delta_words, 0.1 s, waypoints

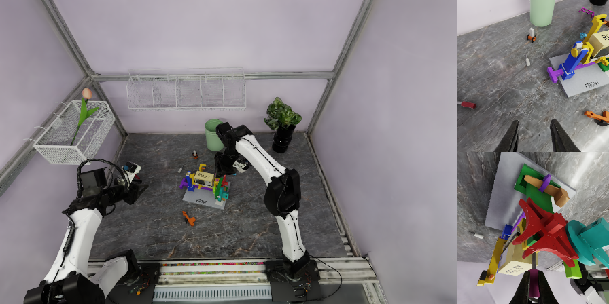R -43 706 451, -42 90 -13, 28 -1 -96, 11. L -348 695 397, 40 62 68, 86 1 -52, 31. Camera 878, 0 77 63, 100 0 0

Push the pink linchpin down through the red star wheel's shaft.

R down 9 near 1 tipnear 2 close 11 L near 1 tipaway 0 open 1
